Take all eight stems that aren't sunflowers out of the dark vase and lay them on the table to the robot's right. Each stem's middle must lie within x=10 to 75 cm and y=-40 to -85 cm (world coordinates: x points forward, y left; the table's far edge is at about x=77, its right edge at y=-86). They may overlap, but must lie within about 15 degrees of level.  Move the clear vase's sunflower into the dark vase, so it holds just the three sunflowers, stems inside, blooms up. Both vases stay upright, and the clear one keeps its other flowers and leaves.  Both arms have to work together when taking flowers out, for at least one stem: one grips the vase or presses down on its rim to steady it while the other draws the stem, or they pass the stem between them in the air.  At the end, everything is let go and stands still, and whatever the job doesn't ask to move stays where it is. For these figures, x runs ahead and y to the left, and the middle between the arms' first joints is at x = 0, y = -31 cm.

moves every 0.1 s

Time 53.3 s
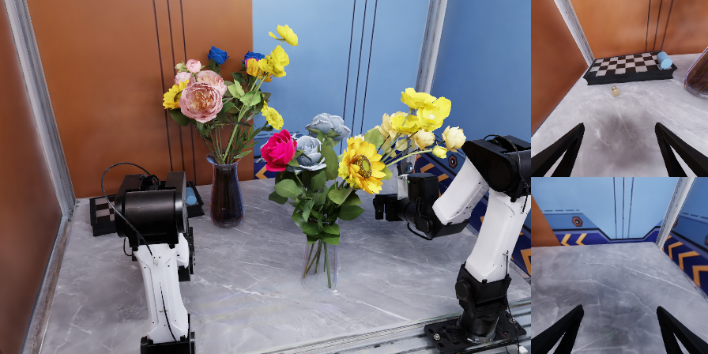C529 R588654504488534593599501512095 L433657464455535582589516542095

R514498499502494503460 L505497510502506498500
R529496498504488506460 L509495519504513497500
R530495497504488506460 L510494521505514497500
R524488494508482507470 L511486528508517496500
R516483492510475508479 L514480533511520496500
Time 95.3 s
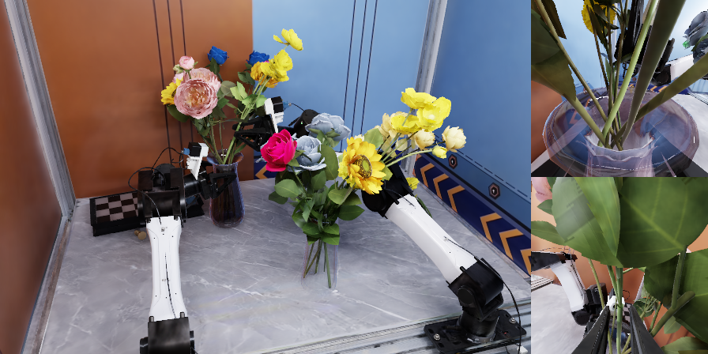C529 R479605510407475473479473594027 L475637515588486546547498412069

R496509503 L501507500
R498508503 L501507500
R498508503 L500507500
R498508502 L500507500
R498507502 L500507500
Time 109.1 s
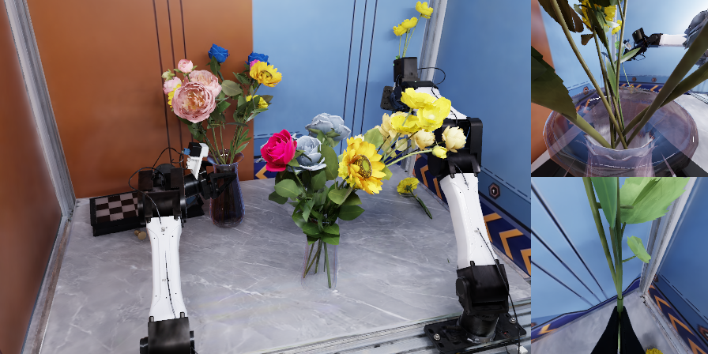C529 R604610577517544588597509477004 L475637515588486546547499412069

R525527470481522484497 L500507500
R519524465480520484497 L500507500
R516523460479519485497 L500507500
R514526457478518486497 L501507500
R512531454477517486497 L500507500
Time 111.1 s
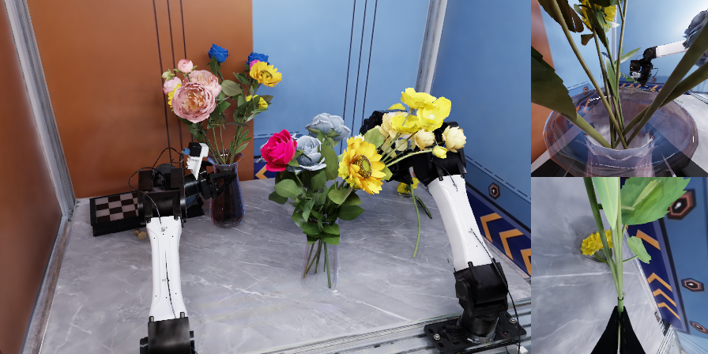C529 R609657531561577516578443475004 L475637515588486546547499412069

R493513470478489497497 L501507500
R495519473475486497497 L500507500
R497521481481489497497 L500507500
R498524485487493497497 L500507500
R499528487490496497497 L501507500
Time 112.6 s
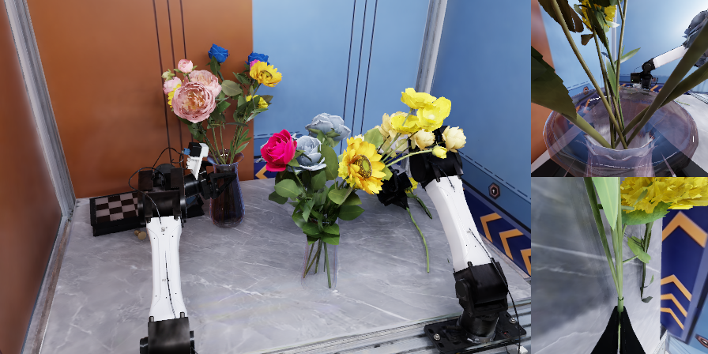C529 R608674526559580509580441495004 L475637515588486546547499412069

R500505490495499497497 L500507500
R500504490495499497497 L501507500
R500503491495499497497 L500507500
R500503490495499496497 L500507500
R500502491495499497497 L500507500
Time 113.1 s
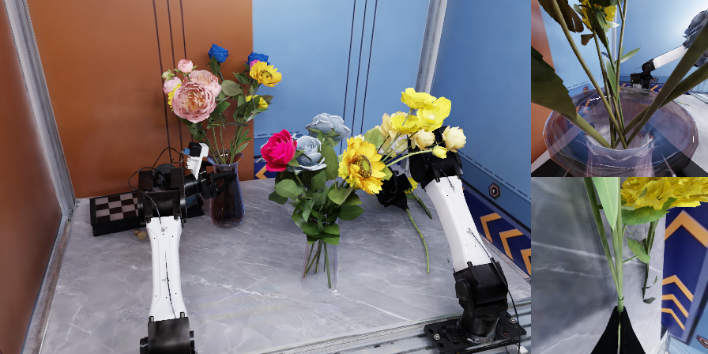C529 R608675526559580508580441497004 L475637515588486546547499412069

R500502492496499497497 L501507500
R502500494497500497497 L501507500
R503498496498500497497 L500507500
R503497498 L500507500
R502497500 L500507500
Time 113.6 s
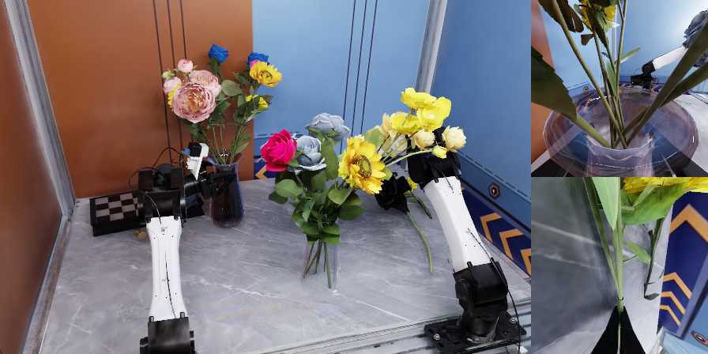C529 R608676523562579505579438500004 L475637515588486546547499412069

R501498502 L500507500
R500498502 L500507500
R499499502 L501507500
R499499502 L501507500
R499499502 L500507500
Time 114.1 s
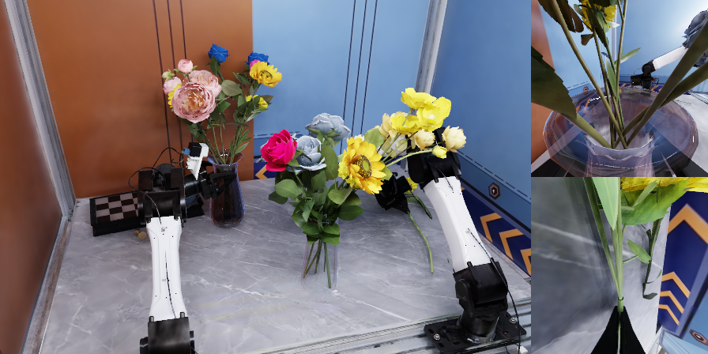C529 R608676523562578505578438500004 L475637515588486546547499412069

R499499502 L500507500
R499499502 L500507500
R499499502 L501507500
R499499502 L501507500
L500507500
L500507500
R500501500500500501540 L500507500
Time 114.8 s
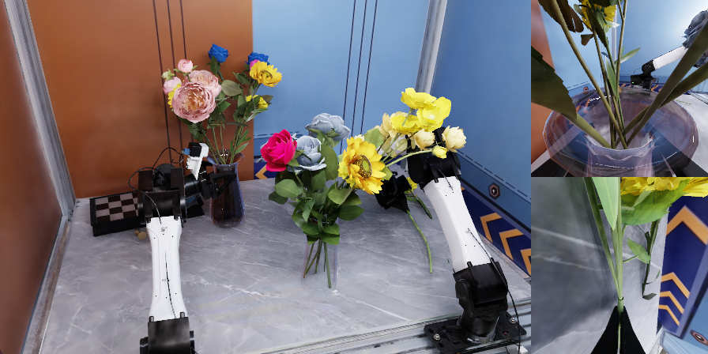C529 R608675524562578506578438499010 L475637515588486546547499412069

R500501500500500500540 L501507500
R494488499500500501540 L501507500
R486479498500501504517 L500507500
R479467497501500505510 L500507500
R477458494501499504500 L500507500
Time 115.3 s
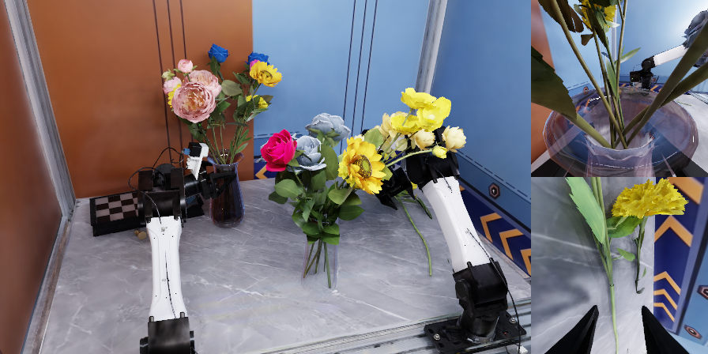C529 R605668526562578508578438498057 L475637515588486546547499412069

R482468492500499510500 L501507500
R488475493500499516500 L500507500
R482482504504498522500 L500507500
R473483516507496525500 L500507500
R477486518507496521500 L501507500
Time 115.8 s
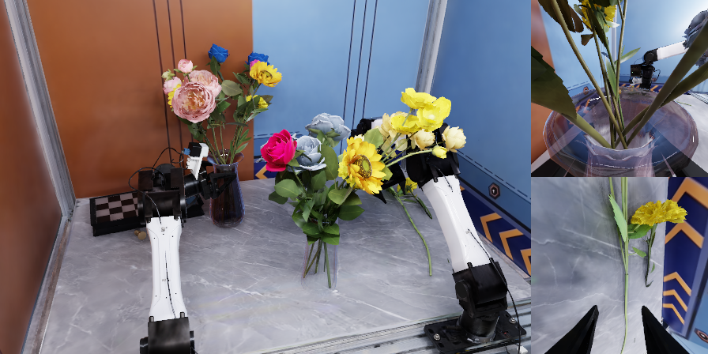C529 R596664526548587511588452499057 L475637515588486546547499412069

R471487523509495521500 L501507500
R466488525510494521500 L500507500
R468489523509494519500 L500507500
R464488525510493520500 L500507500
R460489526511492521500 L501507500
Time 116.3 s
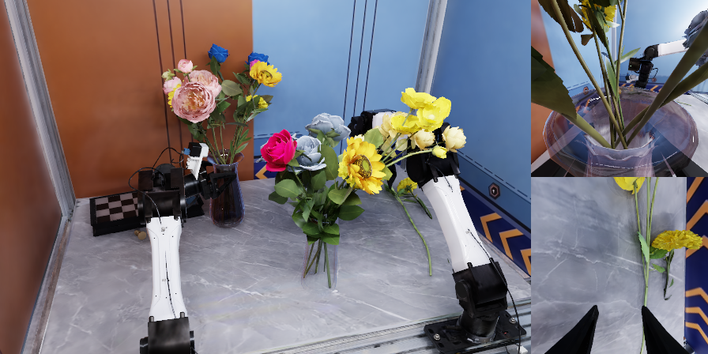C529 R586663533528594520596471499057 L475637515588486546547499412069

R462491524510492519500 L500507500
R457491525511491520500 L500507500
R453488527512490521500 L500507500
R459488525511491519500 L501507500
R456486526512490520500 L501507500
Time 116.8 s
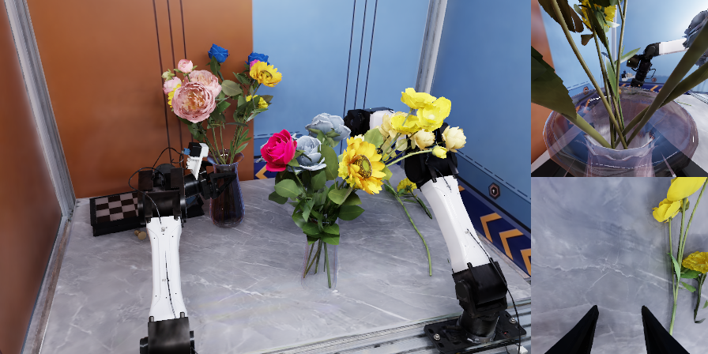C529 R573661540507595530600491504057 L475637515588486546547499412069

R454487527513490521500 L500507500
R460489524512491518500 L500507500
R456488524513490520500 L500507500
R453487523513489521500 L500507500
R461489519511490518500 L500507500
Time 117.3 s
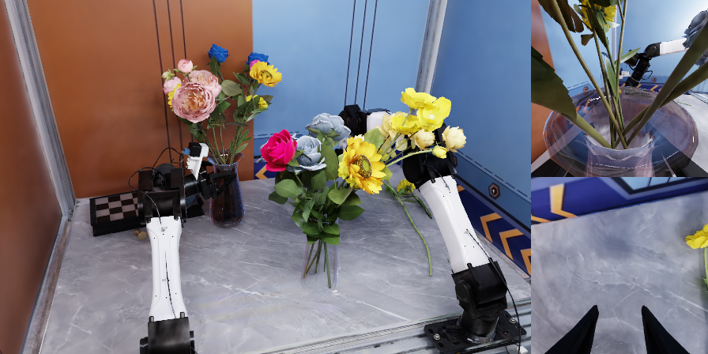C529 R560659546486590541599510511057 L475637515588486546547499412069

R458485519512490520500 L501507500
R455483520513489522500 L501507500
R463485516511491518500 L500507500
R459480515512490520500 L500507500
R455477515514489523500 L500507500
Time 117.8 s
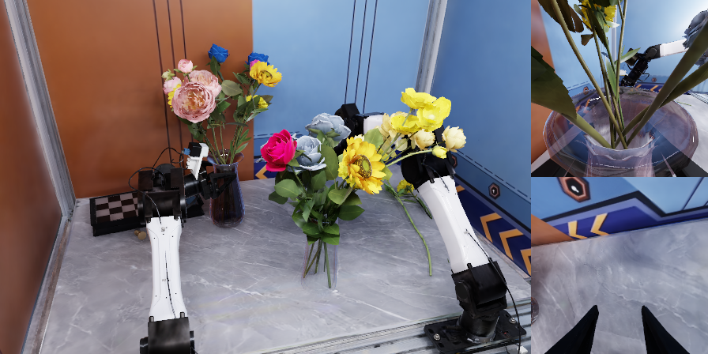C529 R548657551466581547594527521057 L475637515588486546547499412069

R451473514515488526500 L501507500
R448466513517487528500 L500507500
R447455512519487529500 L500507500
R447449509520486530500 L500507500
R449444505521486530500 L501507500
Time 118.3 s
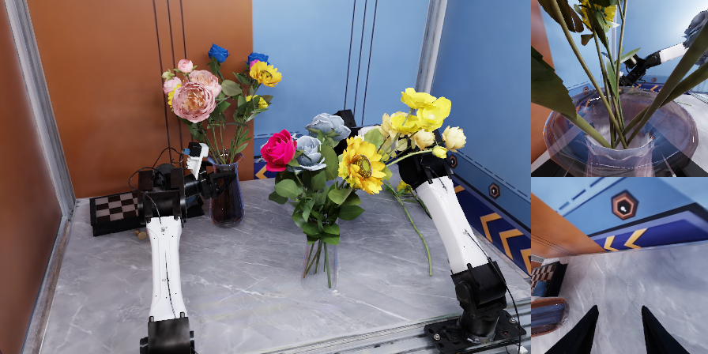C529 R533655554441563551581548534057 L475637515588486546547499412069

R451439502522486530500 L501507500
R454434498522486530500 L500507500
R455429495523486530500 L500507500
R458426491524485530500 L500507500
R460426488524485530500 L500507500
